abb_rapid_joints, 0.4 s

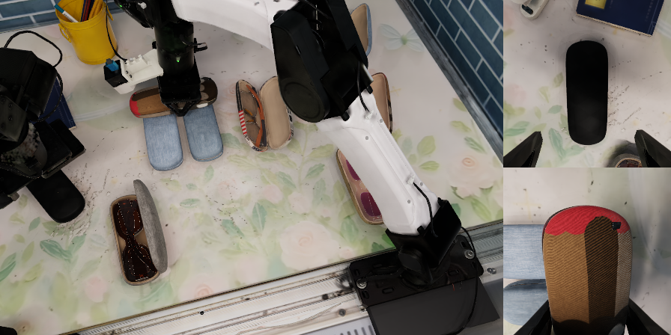R joints 37 139 128 -72 -1 -54, 399 -4 75, 6 12 -99, 100 -1 6, 64. L joints -23 84 56 -50 -15 -52, 276 231 99, 28 16 -94, 50 -87 0, 89. Camera -143 -11 694, 50 -12 -86, -25 -97 -1
T_ROB_R: MoveAbsJ [36.8,138.8,127.6,-71.7,-1.1,-54.2], vmax, fine, tool0;
T_ROB_R: g_MoveTo 64.1;
T_ROB_L: MoveAbsJ [-23.5,83.9,55.7,-50.2,-15.2,-52.1], vmax, fine, tool0;
T_ROB_L: g_MoveTo 88.5;

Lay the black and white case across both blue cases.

T_ROB_R: MoveAbsJ [36.7,137.4,123.3,-67.4,-1.2,-54.3], vmax, fine, tool0;
T_ROB_R: g_MoveTo 44.9;
T_ROB_L: g_MoveTo 88.8;
